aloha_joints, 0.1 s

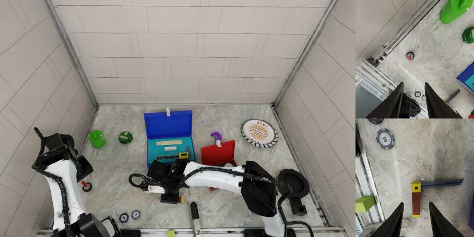R joints 68 118 91 -52 -4 -18, 156 102 61, 0 20 -98, 100 -6 -1, 48. L joints 35 67 62 -69 -1 -12, 194 435 176, 22 17 -96, 71 -71 3, 41. Camera -122 66 886, 65 -1 -76, -1 -100 1
[0.603, 1.166, 1.081, -1.199, -0.024, -0.211, 0.46, 1.182, 2.063, 1.586, -0.903, -0.069, -0.321, 0.53]

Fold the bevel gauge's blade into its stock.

[0.603, 1.166, 1.081, -1.199, -0.024, -0.211, 0.47, 1.184, 2.084, 1.575, -0.860, -0.070, -0.318, 0.53]
